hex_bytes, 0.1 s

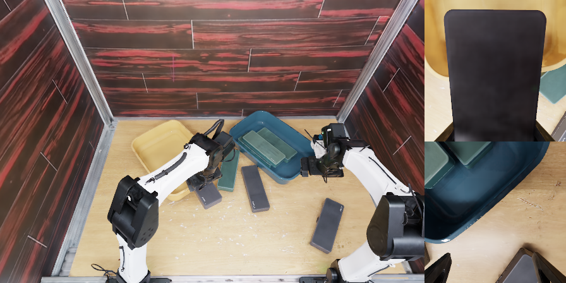R 370 773 480, -2 96 29, 100 2 -1, 89. L -45 756 436, -18 96 20, 86 6 50, 68. Camera 896, 0 78 63, 100 0 0

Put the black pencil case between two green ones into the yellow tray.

78B8868307DA7918C70E88967C083C80F7F37EA68F
